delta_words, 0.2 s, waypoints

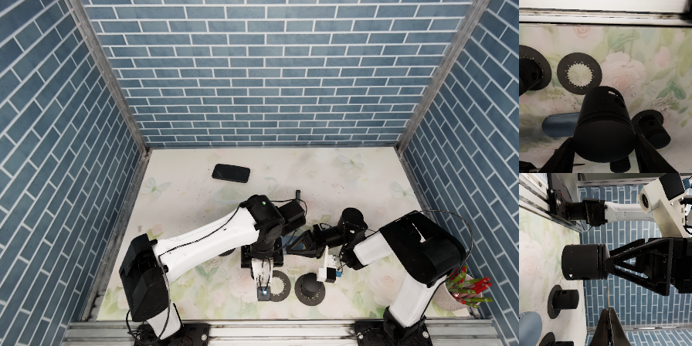R 86 732 322, -96 0 -30, 0 -100 0, 2. L 1 721 279, -3 100 -1, -100 -3 -4, 56. Camera 889, 0 77 64, 100 0 0

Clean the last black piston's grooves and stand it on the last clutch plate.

R left 3 near 2 cw 1 close 2 L left 2 up 8 near 5 ccw 1 tipright 1 close 41
